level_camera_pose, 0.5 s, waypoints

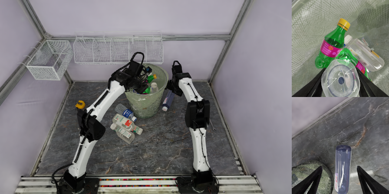R 183 796 692, -8 91 40, 90 24 -36, 83. L -29 661 621, 29 76 58, 70 25 -67, 62. Camera 885, 0 78 62, 100 0 0
R546699423492591540590524464083 L493665405529576558570525433062

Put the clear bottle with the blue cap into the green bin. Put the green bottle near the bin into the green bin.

R546702423494592539591521464084 L493668406530576557568525431079
